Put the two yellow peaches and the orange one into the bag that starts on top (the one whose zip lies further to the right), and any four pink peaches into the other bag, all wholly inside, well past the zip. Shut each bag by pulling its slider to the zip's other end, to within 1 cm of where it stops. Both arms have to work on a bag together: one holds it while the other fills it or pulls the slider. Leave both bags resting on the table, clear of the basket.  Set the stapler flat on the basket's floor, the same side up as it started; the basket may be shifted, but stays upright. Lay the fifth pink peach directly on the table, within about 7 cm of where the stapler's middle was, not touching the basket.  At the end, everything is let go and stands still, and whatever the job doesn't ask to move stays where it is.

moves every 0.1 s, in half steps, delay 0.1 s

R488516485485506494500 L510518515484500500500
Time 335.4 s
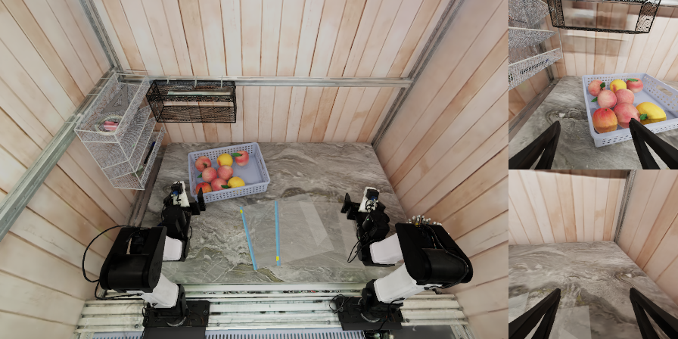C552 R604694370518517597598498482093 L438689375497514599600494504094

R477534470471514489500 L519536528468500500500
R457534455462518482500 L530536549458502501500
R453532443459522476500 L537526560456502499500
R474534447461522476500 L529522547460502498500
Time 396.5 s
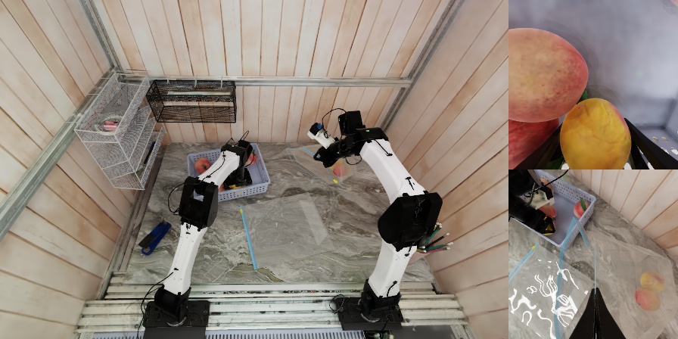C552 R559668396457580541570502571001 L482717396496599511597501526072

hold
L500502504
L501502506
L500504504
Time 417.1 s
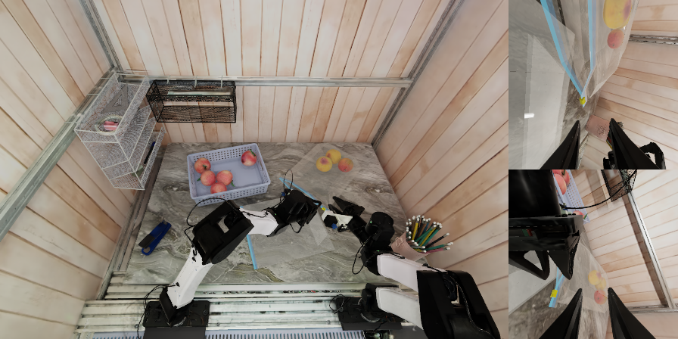C552 R572686360455518587531411534035 L567702367581538545527408530040

L514590500488500515500
L510594501488498517500
L515580504489498513500
L510572503491498511500
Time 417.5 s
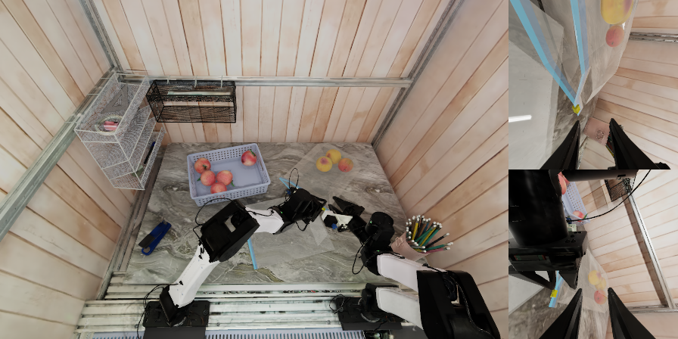C552 R572686360455518587531411534035 L571706368580540544529409530040

L506568501491498511500
L504570502491498511500
L508570503491498511500
L508572503491498511500
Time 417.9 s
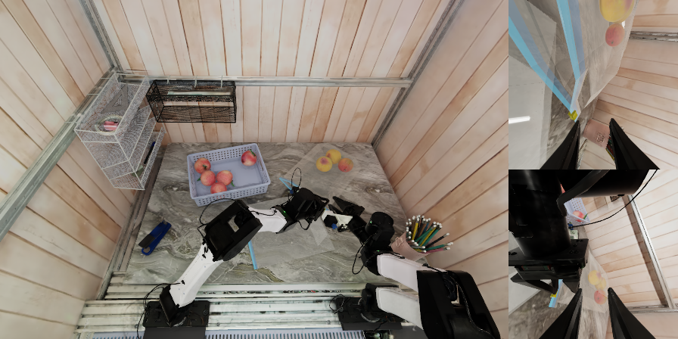C552 R572686360455518587531411534035 L573707369581539544528409530040

L506572501491498511500
L500570498489498513493
L496568496489498513493
L493566495489498513487
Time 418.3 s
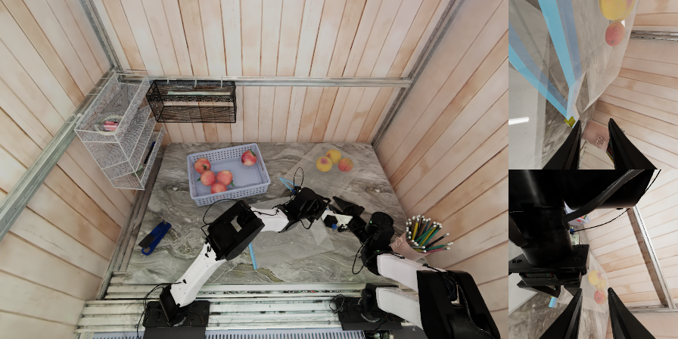C552 R572686360455518587531411534035 L575707370581540544529409530034

L493566495491498511490
L493568495491498511494
L493568495491498511500
L493560495491498511500
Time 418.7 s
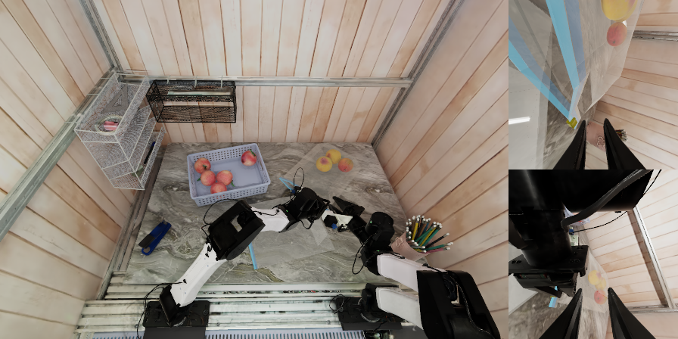C552 R572686360455518587531411534035 L575711370580542543530410531024

L493538495493498507500
L494522497494498505500
L492520499496498504500
L494520499496498504500
